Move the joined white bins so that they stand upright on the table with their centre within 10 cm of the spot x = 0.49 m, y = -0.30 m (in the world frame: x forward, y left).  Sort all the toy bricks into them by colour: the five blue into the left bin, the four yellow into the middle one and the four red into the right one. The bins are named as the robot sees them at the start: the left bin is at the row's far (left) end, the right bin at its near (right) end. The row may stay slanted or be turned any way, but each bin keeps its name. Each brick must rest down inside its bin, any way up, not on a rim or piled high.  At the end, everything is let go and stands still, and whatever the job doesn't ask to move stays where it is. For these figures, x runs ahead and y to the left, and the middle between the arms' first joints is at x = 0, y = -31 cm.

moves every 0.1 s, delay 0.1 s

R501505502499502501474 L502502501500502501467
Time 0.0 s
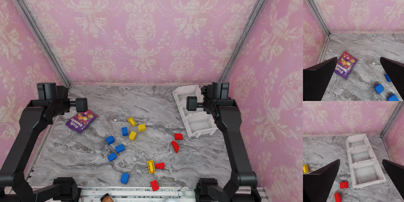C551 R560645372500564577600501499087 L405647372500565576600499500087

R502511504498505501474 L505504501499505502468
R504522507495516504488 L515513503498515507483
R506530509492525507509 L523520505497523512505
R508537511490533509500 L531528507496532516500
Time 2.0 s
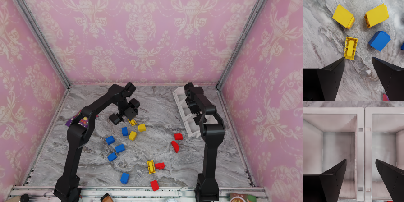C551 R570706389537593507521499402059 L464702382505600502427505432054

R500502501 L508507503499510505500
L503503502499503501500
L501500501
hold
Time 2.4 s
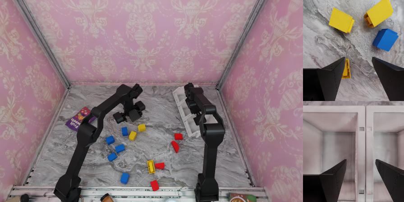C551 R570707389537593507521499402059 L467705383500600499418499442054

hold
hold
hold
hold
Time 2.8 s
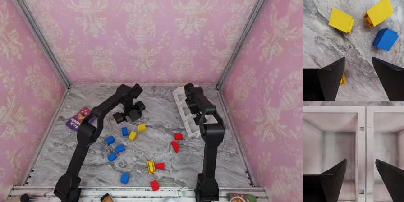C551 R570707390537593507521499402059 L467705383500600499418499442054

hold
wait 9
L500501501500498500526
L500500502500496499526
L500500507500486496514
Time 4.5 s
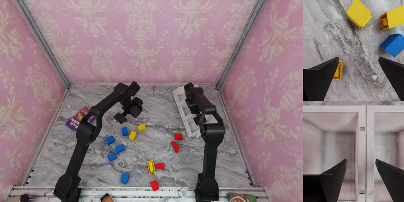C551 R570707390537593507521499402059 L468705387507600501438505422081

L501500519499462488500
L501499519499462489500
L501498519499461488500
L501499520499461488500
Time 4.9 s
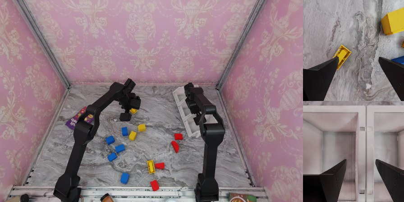C551 R570707390537593507521499402059 L468705395519598507489510401081

L502498520499462488500
L501499519499462488500
L501499519499462488500
L500499517499466490500
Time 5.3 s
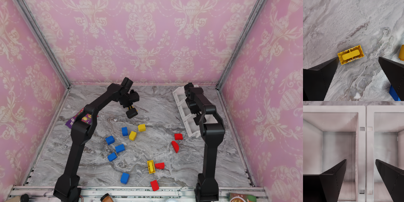C551 R570707390537593507521499402059 L469705404527594521549506413081

L500498515499471491500
L500499509500482495500
L500499505500491497500
hold
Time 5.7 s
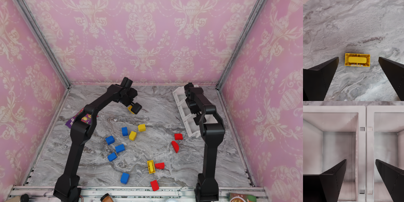C551 R570707390537593507521499402059 L469705409526592530575500434081

hold
hold
hold
L500505500
L499511499500502500500
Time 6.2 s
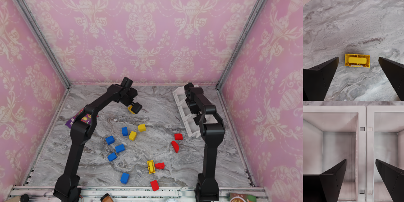C551 R570707390537593507521499402059 L469705409526592531576500435081

L499518499500503500500
L499521500500504500500
L500518500500503500500
L499515500
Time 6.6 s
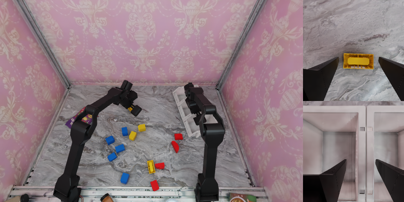C551 R570707390537593507521499402059 L468711409528591530574500433081

L499508500
L500505500
hold
hold
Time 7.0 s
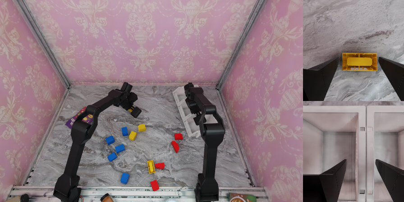C551 R570707390537593507521499402059 L468714409528591529573500432081

hold
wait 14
R500500500500500500460 L500500500500500500460
R500500500500500500460 L499500500500500501460
R500500500500500500460 L500500500500500500460
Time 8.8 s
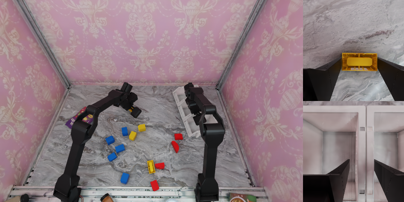C551 R570707390537593507521499402035 L468715409528591529573499432062

R501500500500500500477 L500501500500500500460
R500500500500500500481 L500501500500500500460
R500500499500500500481 L500500500500500500460
R500500500500500500481
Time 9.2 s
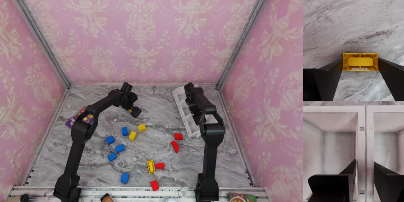C551 R570707390536593507521499402020 L468715409528591529573500432059

L500499500
L500498500
R500499500 L500489500501500500490
R500497500 L499483500502500499490
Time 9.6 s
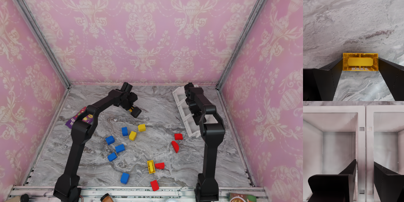C551 R570707390536593507521499402020 L468715409528592529573500432059

R500493500 L500474500503500498490
R499490500 L500469500503500498490
R495489501500496500490 L500467500504500499490
R492490503501492500490 L500465500504500498490
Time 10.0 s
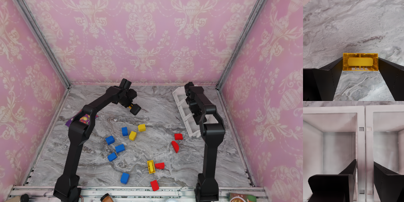C551 R570705389536593506522498402020 L468704409529590532573501432059

R483493508501484500490 L499467499504500498490
R476496510501477500490 L498468499504501499490
R465497512501470500490 L496475495504504500490
R459498513501466500490 L492481492504507502490
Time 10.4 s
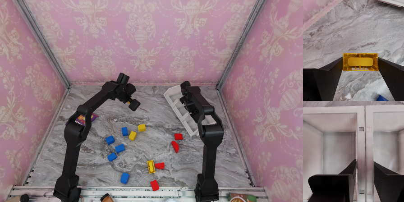C551 R563704392533593515545498411020 L468692409531588537573503431059

R455497514502465499490 L485490486505512504490
R453498513501466500490 L480495482506516506490
R454497511501469500490 L475498477507521507490
R453496511502471500490 L473497474508524508490
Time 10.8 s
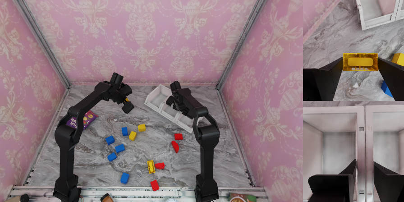C551 R545704397522593529581499442020 L462688403533587536558511419059

R453496510502474500490 L471497472508525508490
R452497509501476500490 L471498471508525508490
R452497507501479500490 L473498474508523507490
R452497507501481500490 L475498476507522506490
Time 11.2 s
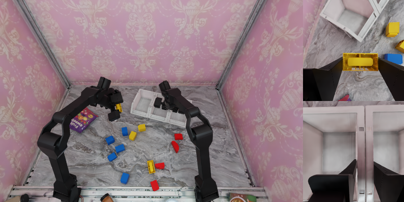C551 R526704401510593535597499474020 L450687391537587533526525407059

R453497506501484500490 L481498481505517505490
R453497504500486501490 L486498486504513503490
R459498503501490501490 L493498492502507502490
R464499502501493501490 L496499496501503501490
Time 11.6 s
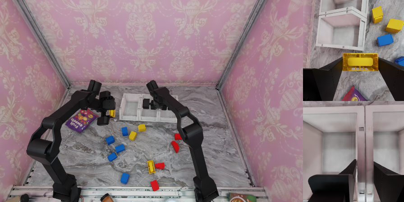C551 R510704403504593536600499494020 L443686385540587530505531405059

R473501502501495501490 L499499498
R480503502
R488504502
R493505501
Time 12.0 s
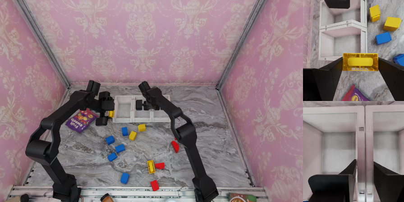C551 R498706404500593537600500502020 L442686383540587530501532405059

R498503501
R500504501
R500502500
hold
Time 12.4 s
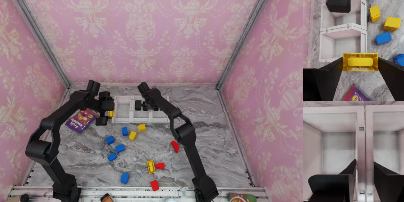C551 R497707404499593537600501502020 L442686383540587530501532405059

hold
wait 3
R500500500500499499536
R500501500500499500536
R500496499500500500532
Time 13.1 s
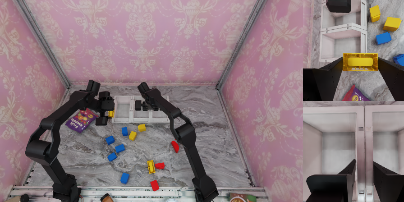C551 R497707404499593538600500502033 L442686383540587530501532405059

R501491498499500500510
R501477495
R501467493
R506466487500493499500
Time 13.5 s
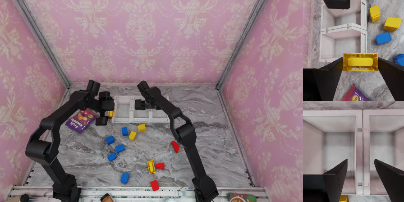C551 R498702403500593537600499502054 L442686383540587530501532405059

R511471483499488498500
R521489475498476497500 L505500502
R528502471497468496500 L507500504
R533512468497463495500 L524500511
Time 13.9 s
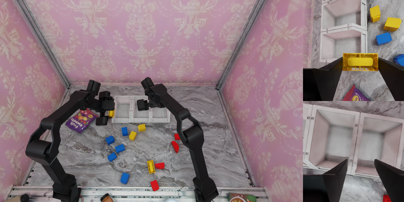C551 R503693395495594534597497524054 L443685384540587530501532405059

R533513467497461494500 L538501518500500499490
R533515465496460494500 L553501525
R534514466496460494500 L560502528
R535514466496461494500 L562512531
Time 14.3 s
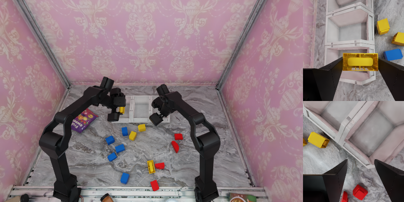C551 R517698381486596522570494571054 L460686392540586530501532405059

R535513467496461495500 L561521532500499499490
R534515467496461495500 L552527529
R533517468496463495500 L543526526
R526519474498470496500 L530526521
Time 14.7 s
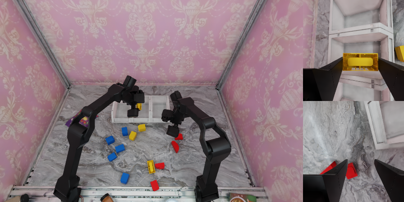C551 R531704368484598507523497597054 L483695404540586530502532405059

R520520480498476497500 L521526516
R513520488499485498500 L511524511
R509519492499490499500 L506522507
R504516497500495500500 L501517505
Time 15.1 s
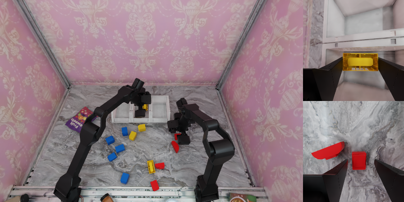C551 R538711360487599499493500600054 L490705409540586530502532405059

R501513499 L500515504
R500508500 L500509502
R500504500 L500505501
hold
